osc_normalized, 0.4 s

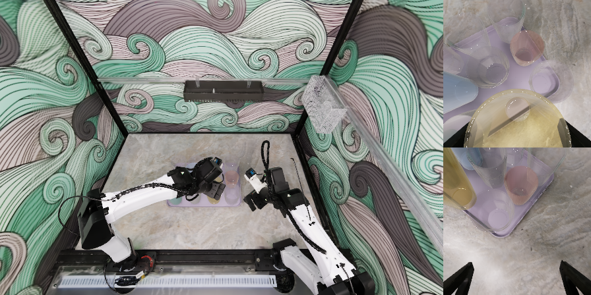R 229 -205 159, 48 34 -81, 62 -78 4, 96. L 259 -31 176, 47 -30 -83, -52 -86 2, 83. Camera -130 -64 879, 65 0 -76, 0 -100 0

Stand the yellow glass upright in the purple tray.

[0.001, 0.003, 0.002, -0.003, 0.007, 0.000, -1.00, -0.002, -0.001, -0.002, 0.000, 0.002, 0.001, -0.49]
